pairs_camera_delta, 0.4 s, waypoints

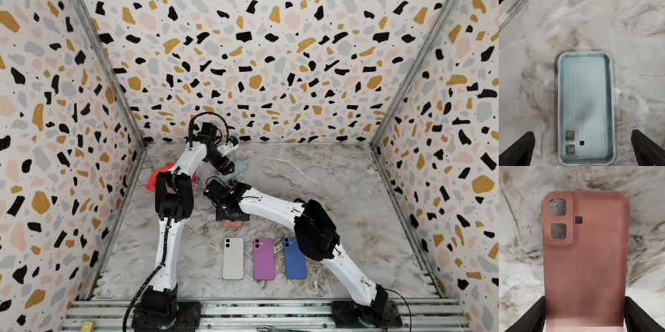R -64 186 950, -7 35 94, 100 2 7, 74. L -104 -7 1087, 37 31 87, 65 59 -49, 93. Camera 893, 1 -64 -77

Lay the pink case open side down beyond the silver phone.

R: position x=+9 y=+21 z=+17 rotation rx=-0.1 ry=+3.6 rz=-1.1 grip=-7 | L: position x=-1 y=+0 z=+0 grip=+1
